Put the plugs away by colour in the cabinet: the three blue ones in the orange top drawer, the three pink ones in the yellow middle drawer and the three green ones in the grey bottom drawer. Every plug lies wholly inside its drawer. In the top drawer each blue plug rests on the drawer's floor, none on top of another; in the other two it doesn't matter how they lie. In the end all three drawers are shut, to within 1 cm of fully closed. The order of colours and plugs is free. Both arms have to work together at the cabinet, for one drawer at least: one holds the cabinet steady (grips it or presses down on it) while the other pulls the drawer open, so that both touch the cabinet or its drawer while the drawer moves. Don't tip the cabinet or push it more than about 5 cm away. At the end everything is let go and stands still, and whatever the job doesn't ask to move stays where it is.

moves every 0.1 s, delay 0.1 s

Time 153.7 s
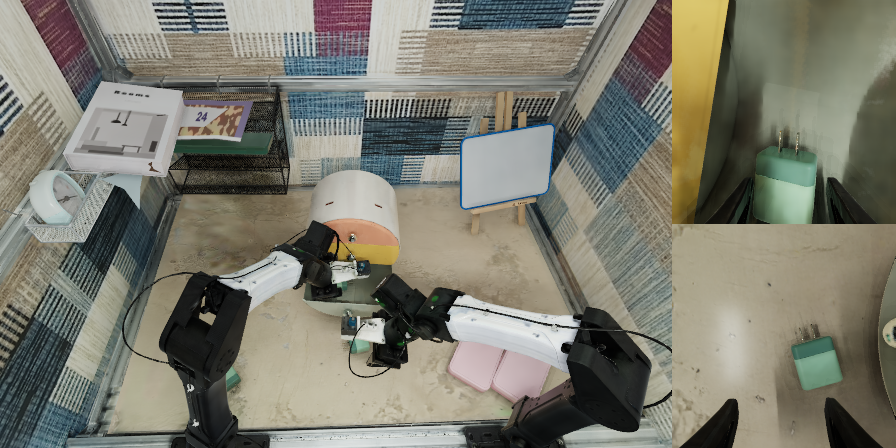C550 R519707329455589502507501600064 L501708374540585533511532406053

R502492507500499500500 L498491498
R500490508 L495485495499501501500
R499490508 L494475494500501500500
R499491508 L493464495
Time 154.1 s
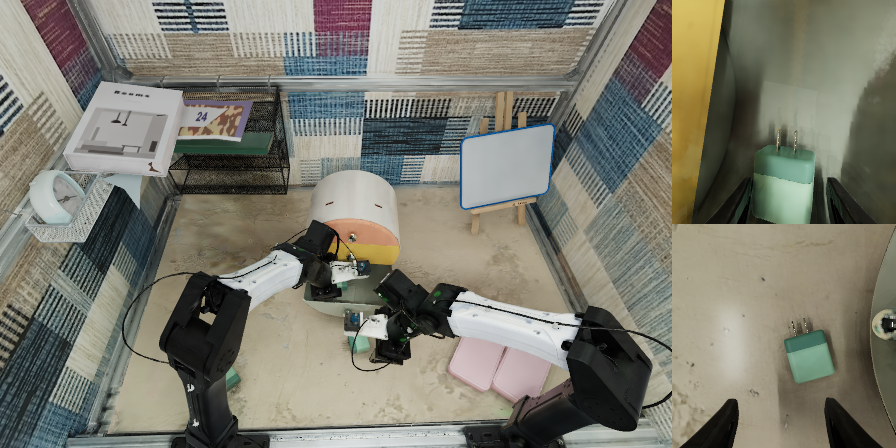C550 R521707331455589502508501600064 L501707374539586532510530405053

R500492507 L492456494503500498500
R501492507 L491452494504501498500
R501492507 L486457492502498498500
R501492507 L482464491501496498500
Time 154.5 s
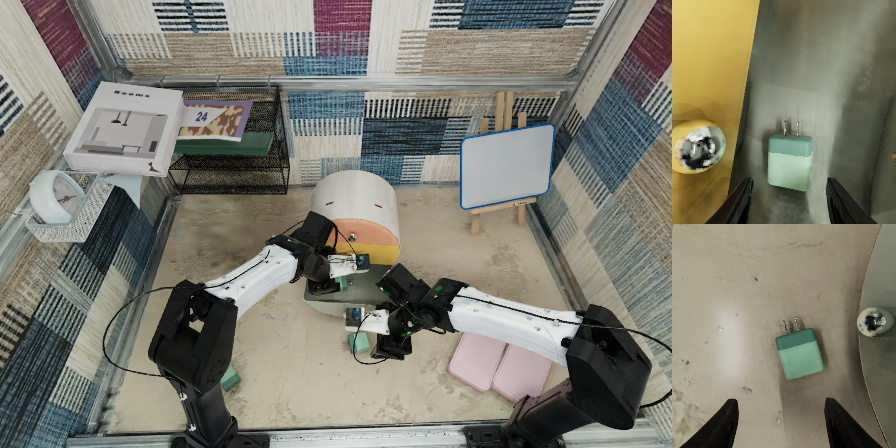C550 R522706333455589502508501600064 L500697372540586533510531406053

R501492507 L473473484498492498500
R501492506 L466479478496489499500
R500492506 L461482472495485498514
R499492505 L458486469494482498514
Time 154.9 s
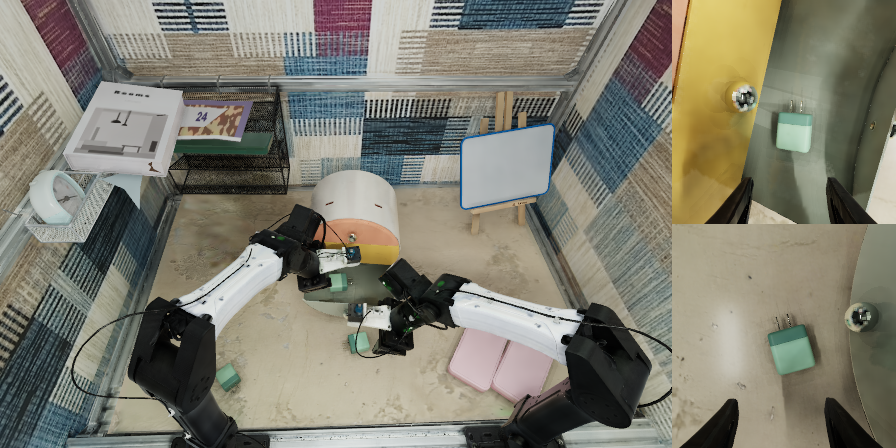C550 R523705335455589502508501600064 L492688368539585536519531407059

R498493504 L466491474494484498508
R498495504501500500500 L466492475495482498500
R497496504 L465495473495479498500
R497496504 L466498474495480498500
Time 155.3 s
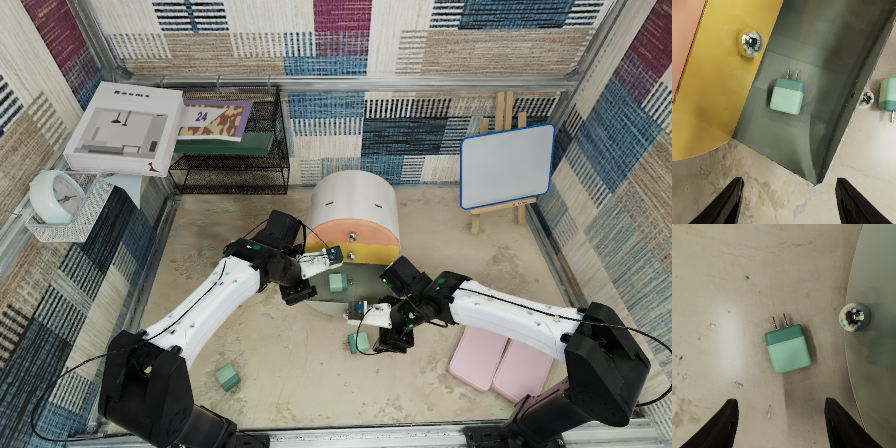C550 R523704336455589502507501600064 L483684362535586538532527409066

R496497504 L466498476496477497500
R496498505 L467500479497475497500
R495498505 L468506478496471497500
R495498505 L470508480496470497500
